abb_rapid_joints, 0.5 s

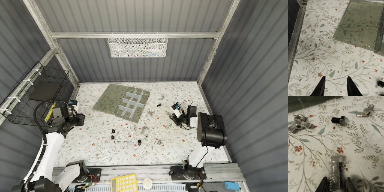R joints -12 102 38 12 -38 -39, 376 -271 16, 59 51 -62, 66 -75 0, 31. L joints 12 57 45 -34 8 9, 294 342 169, 70 0 -72, 0 -100 0, 36. Camera -124 -50 874, 63 -1 -77, -2 -100 -1
T_ROB_R: MoveAbsJ [-11.7,101.8,37.6,12.5,-37.9,-38.8], vmax, fine, tool0;
T_ROB_R: g_MoveTo 30.9;
T_ROB_L: MoveAbsJ [11.7,56.9,44.9,-33.9,8.1,8.6], vmax, fine, tool0;
T_ROB_L: g_MoveTo 35.5;

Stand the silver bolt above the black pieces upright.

T_ROB_R: MoveAbsJ [-11.7,101.8,37.4,12.7,-37.9,-38.8], vmax, fine, tool0;
T_ROB_R: g_MoveTo 0.0;
T_ROB_L: g_MoveTo 35.7;
